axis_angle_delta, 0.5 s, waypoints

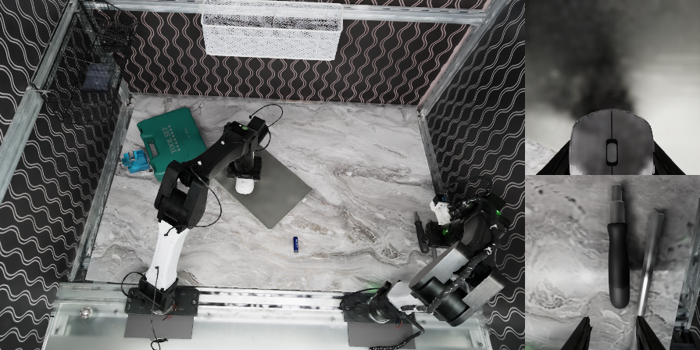R 188 -465 77, 13 3 -99, -2 -100 -3, 39. L 383 93 50, 1 -3 -100, -6 -100 3, 57. Camera -110 44 989, 47 -1 -88, 3 -100 2

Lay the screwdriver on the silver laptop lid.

right position: 0.4 -0.6 1.2; rotation: -0.52 -0.80 0.28 2.7; gripper: 4.0
left position: -0.1 0.3 -1.3; rotation: 0.77 0.56 0.31 2.0; gripper: 8.2
